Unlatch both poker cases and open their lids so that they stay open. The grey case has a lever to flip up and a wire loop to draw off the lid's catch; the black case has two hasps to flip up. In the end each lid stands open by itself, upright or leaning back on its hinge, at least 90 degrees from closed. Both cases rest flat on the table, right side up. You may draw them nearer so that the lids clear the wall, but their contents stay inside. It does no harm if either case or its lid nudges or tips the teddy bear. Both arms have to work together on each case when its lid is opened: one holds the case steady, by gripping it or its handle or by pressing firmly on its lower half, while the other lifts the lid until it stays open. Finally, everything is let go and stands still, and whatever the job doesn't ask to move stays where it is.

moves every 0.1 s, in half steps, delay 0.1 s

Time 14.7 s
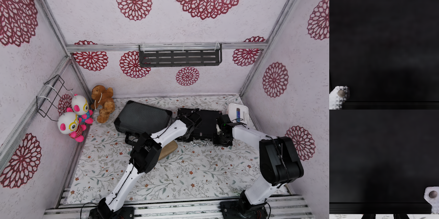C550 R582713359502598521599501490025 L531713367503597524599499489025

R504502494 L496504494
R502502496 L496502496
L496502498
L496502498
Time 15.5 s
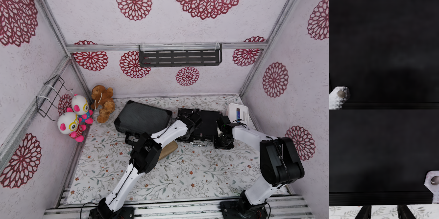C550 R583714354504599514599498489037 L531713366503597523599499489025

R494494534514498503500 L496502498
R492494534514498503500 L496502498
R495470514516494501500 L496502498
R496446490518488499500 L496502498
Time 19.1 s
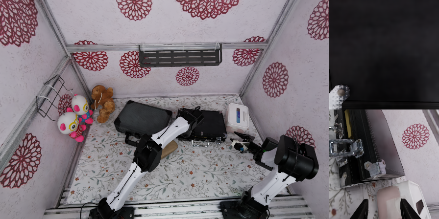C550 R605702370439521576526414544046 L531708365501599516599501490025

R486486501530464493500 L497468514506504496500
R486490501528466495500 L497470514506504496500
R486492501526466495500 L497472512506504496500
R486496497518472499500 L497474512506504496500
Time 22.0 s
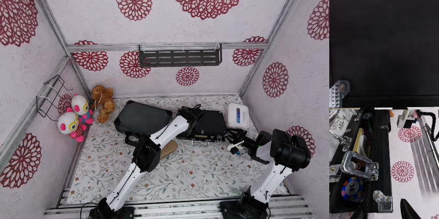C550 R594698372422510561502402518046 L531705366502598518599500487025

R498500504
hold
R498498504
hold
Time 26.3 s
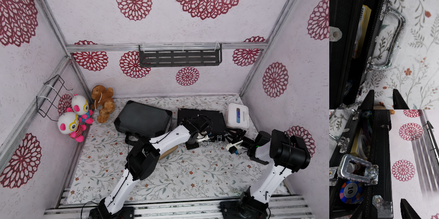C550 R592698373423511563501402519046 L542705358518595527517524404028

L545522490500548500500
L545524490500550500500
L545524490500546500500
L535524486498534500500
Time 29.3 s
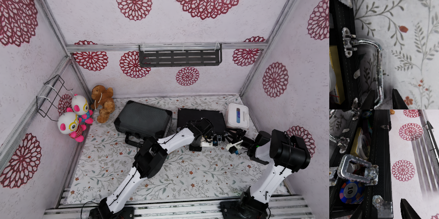C550 R592698373423511563501402519046 L551715358524595521488525404027

L504510508
L504508508
L504510508
L504510508
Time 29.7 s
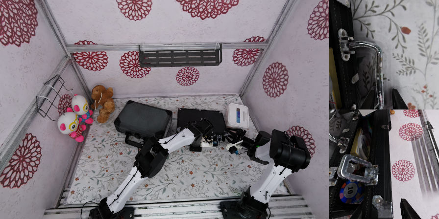C550 R592698373423511563501402519046 L552717359525595521488525404027

L504512508
L502516506
L500520506
L500524504
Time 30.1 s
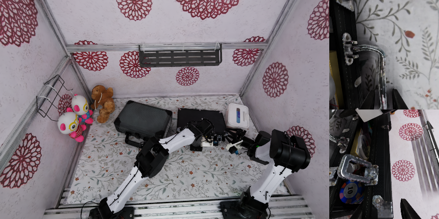C550 R592698373423511563501402519046 L553717360526594522488526404027

L500528504
L498532504
L496534502498496506500
L500500500500500500500
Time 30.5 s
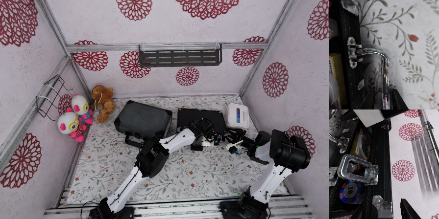C550 R592698373423511563501402519046 L555717361527593523488527404026

L500500500
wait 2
L498504498
L498506498
L498506498500500500490
L498506498
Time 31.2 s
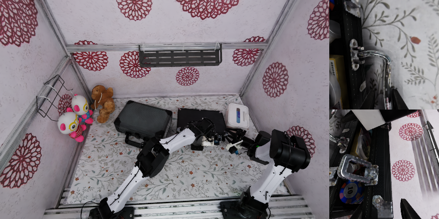C550 R592698373423511563501402519046 L555717361527593523488527405023

L496506498500500500477
L496506500500498500481
L498504506502498500491
L498504508504498500491
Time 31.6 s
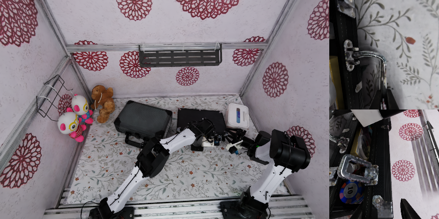C550 R592698373423511563501402519046 L555717360527594522488526404010

L498504508504498500491
L498504508
L498504508
L498504508
L498504506
L500504506
L500504506
L498504506
L498504506
R496480506490504510500 L498504506
R489462514479504519500 L500504506
R491444522469506529500 L498504506
R495438528460504534500 L500504506
R503440532456506538500 L498504506
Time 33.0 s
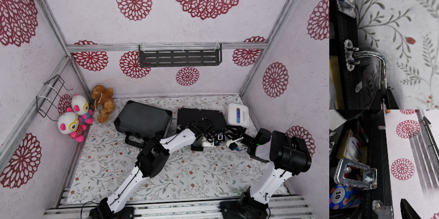C550 R591690376424510564510404528046 L555717360527594522488526404010

R506446536452506540500 L500504506
R506452540450506540495 L498504506
R506454546448506542495 L500504506
R506454552448506540500 L498504506
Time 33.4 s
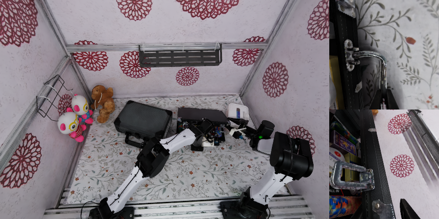C550 R592682381423509563524413542043 L555717360527594522488526404010

R506456554448506540500 L498504506
R505462558446508542500 L498504506
R503468560446506542500 L500504506
R505480566444506543500 L500504506
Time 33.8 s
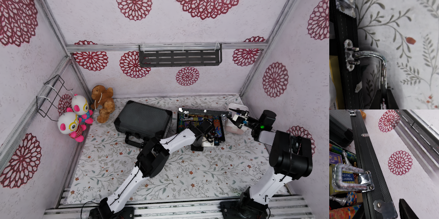C550 R593672390423509563538427557042 L555717360527594522488526404010

R507490570442504543500 L498504506
R507498574442504543500 L498504506
R508504578442504543500 L500504506
R508512580442504543500 L500504506
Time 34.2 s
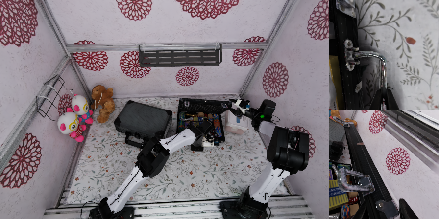C550 R594665403423508563552451570042 L555717360527594522488526404010

R508518580442504543500 L500504506
R506526580442506541500 L498502506
R506534580442506541500 L498502506
R506540580442506541500 L498504506
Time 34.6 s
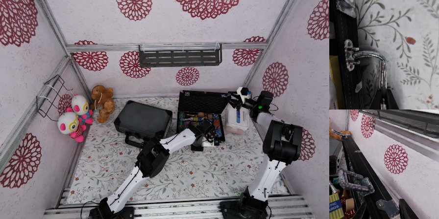C550 R594662416422508562559476577042 L555717360527594522488526404010

R506548580442506541500 L498504506
R506556578440506541500 L500504506
R506564576440506541500 L500504506
R505572572440506541500 L500504506
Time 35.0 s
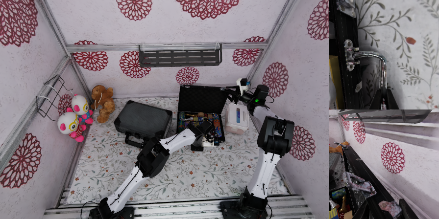C550 R595664428422507562562502579042 L555717360527594522488526404010

R503576568440506539500 L498504506
R502570546451504530500 L498502506
R500574540453504530505 L498504506
R500574536455504528505 L498504506
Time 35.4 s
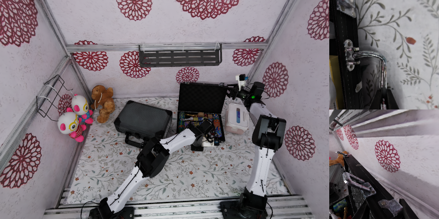C550 R595667436422507562562525574044 L555717360527594522488526404010

R500574538459502526500 L500504506
R501570528465502520500 L500504506
R499568522467502519509 L500504506
R499564518471500517509 L498504506
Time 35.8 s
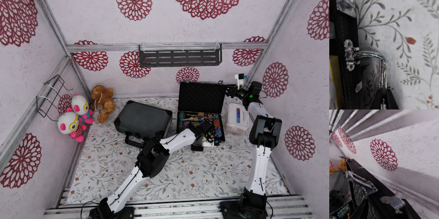C550 R595670441423508563560540569051 L555717360527594522488526404010

R499562520473500517505 L498504506
R499562520475500515500 L498504506
R497562518475500515500 L498504506
R497562518475500515500 L500504506
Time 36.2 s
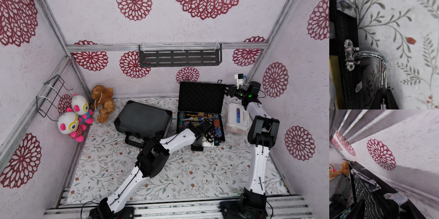C550 R596672444423508563558547566055 L555717360527594522489526404010

R495560516475500513500 L500504506
R496558510479498511521 L500504506
R494554506484498509521 L498504506
R496550502486498505511 L498504506
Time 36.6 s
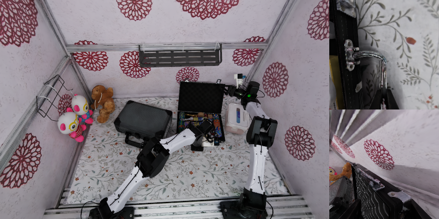C550 R595674445423508563557553563076 L555717360527594522489526404010

R498546502490498506500 L500504506
R498546502490498504500 L500504506
R498546502490496504500 L500504506
R498542500492496504500 L498504506
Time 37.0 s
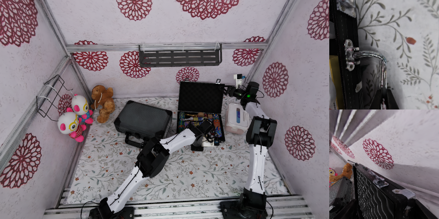C550 R595676446423509563556555562076 L555717360527594522489525404010

R500532500494498502500 L498502506
R500514498 L498504506
L500504506
L500504506
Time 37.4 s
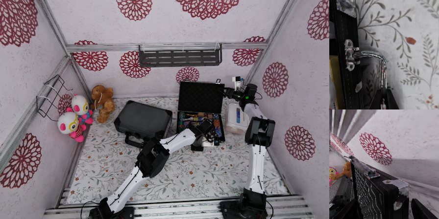C550 R595680446422510562555557561076 L555717360527594522489525404010

L500504504
L498504506
L498502506
L498502506
R502492500 L500504506
R502490500 L498504506
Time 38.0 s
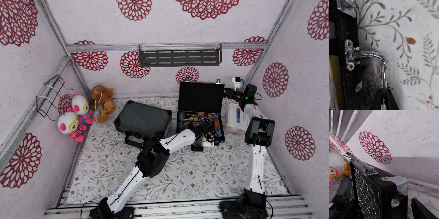C550 R595681445422510562555558560076 L555717360527594522489525404010

R502490500 L500502506
R502492500 L498504506
R502492500 L500504506
R502492500 L500504506
R502492500 L500502504
R500492500 L498502506
R502492500 L498504506
R502492500 L498504506
R500492500 L500504506
R500492500 L500504506
R500492500 L498504506
R500492500 L498504506
R500494500 L500504506
R500494500 L500504506
R523488483 L498504506
R546486464 L498502506
R543476440 L498504506502500500517
R540466424 L500504506502500500517
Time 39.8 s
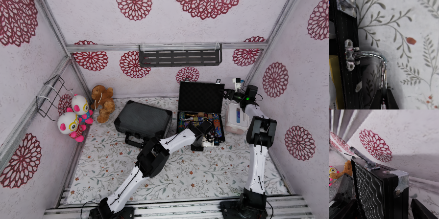C550 R598681441422511562555559559076 L555717360527594522489526404011

R521468441506498500500 L500504504502502500515
R501468440510496498500 L490484494
R491476434508494496500 L482464489
R487488427504494498500 L481452485
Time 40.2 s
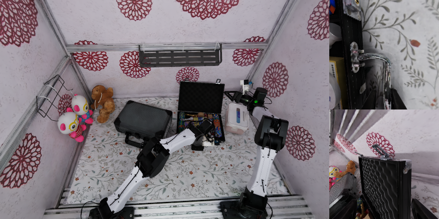C550 R601676430423511563556559559076 L556717361528593524488528405024

R473484431513492489500 L469438479498494500500
R463486434523492479500 L459424474500486494500
R461496444523494479500 L463418480502484490500
R450504450527492473500 L464420488507474480505
